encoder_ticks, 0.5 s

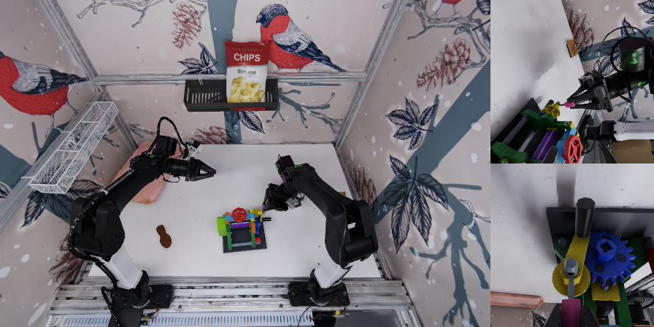R joints 16 95 70 -57 -29 103, 284 -136 126, -2 51 -86, -100 -8 -2, 13. L joints -12 100 82 -36 64 -18, 363 70 244, 6 -93 -37, -33 -37 87, 31. Camera -127 -58 881, 64 0 -77, -1 -100 -1
2228,3126,2848,1395,1719,3218,13,1910,3187,2979,1640,2773,1843,31

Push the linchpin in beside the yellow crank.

2226,3132,2837,1409,1718,3216,0,1910,3187,2979,1640,2773,1843,30
